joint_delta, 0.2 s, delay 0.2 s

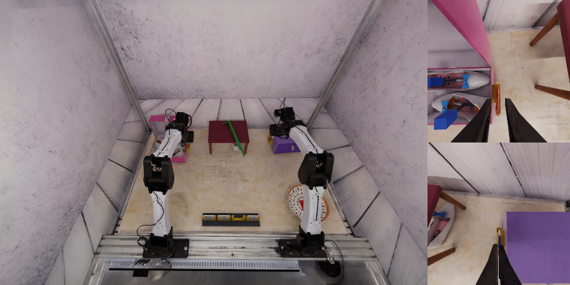R joints 3 130 121 -42 -2 -3, 594 -279 152, 63 6 -77, 9 -100 0, 2. L joints -7 126 115 -48 -1 -3, 547 248 139, 52 -3 -86, -6 -100 0, 21. Camera -139 71 902, 65 2 -76, 0 -100 -2

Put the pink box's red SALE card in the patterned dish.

R500500500500500501498 L501504494497503499499
